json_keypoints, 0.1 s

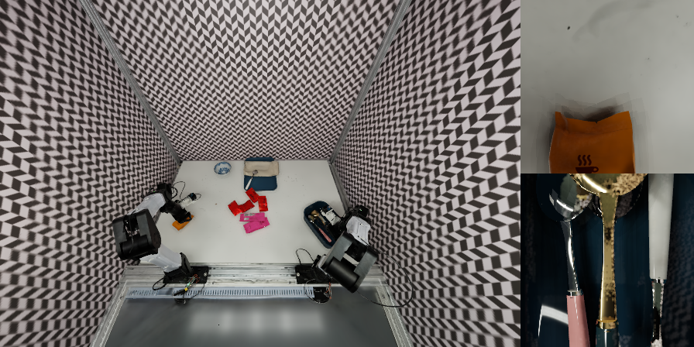R 199 -399 60, 31 19 -93, 50 -86 -1, 12. L 281 376 58, 14 -15 -98, -68 -73 1, 78. Camera -112 -53 899, 63 1 -78, 0 -100 -1
{"right": {"points": [161.3, -421.9, 171.5, 190.6, -385.1, 60.0, 206.9, -413.2, 59.7]}, "left": {"points": [264.6, 393.6, 175.2, 248.0, 340.2, 58.3, 314.5, 411.7, 57.0]}}

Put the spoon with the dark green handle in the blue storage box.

{"right": {"points": [158.8, -418.7, 163.0, 193.8, -384.9, 52.8, 204.0, -402.1, 52.6]}, "left": {"points": [264.5, 393.5, 175.1, 247.7, 340.0, 58.3, 314.4, 411.7, 56.9]}}
